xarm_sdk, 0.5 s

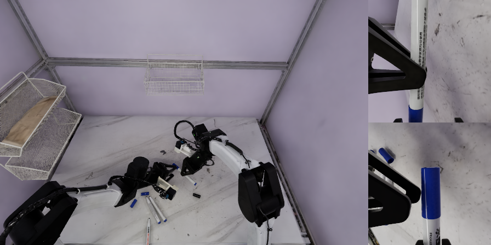R 335 -72 105, -14 54 -83, 64 -59 -49, 12. L 340 -19 100, 47 -77 -44, -34 30 -89, 36. Camera -43 -49 823, 68 -3 -73, -1 -100 2
right.set_servo_cartesian([335.1, -72.3, 104.6, -149.3, -15.0, 38.5])
right.set_gripper_position(107)
left.set_servo_cartesian([339.7, -19.5, 100.3, -116.1, -7.1, -145.1])
left.set_gripper_position(329)

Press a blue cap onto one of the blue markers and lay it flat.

right.set_servo_cartesian([366.3, -56.2, 83.3, -162.3, -5.7, 25.5])
right.set_gripper_position(0)
left.set_servo_cartesian([319.3, 20.7, 107.1, -129.7, -21.8, -128.8])
left.set_gripper_position(333)
